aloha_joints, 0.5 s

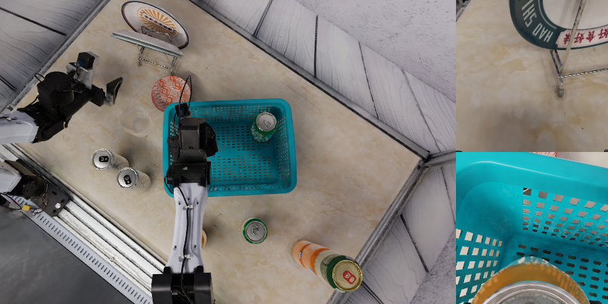R joints 38 113 81 -24 -7 -11, 382 16 93, 37 44 -82, 77 -64 0, 68. L joints 2 87 24 34 -6 0, 382 336 85, 87 13 -48, 11 -99 -6, 88. Camera 277 -188 960, 15 11 -98, 59 -81 0
[0.029, 1.517, 0.419, 0.586, -0.110, 0.001, 1.00, 0.668, 1.972, 1.410, -0.417, -0.130, -0.191, 0.77]

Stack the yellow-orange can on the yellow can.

[0.029, 1.517, 0.419, 0.586, -0.110, 0.001, 1.00, 0.649, 1.856, 1.414, -0.519, -0.149, -0.210, 0.57]
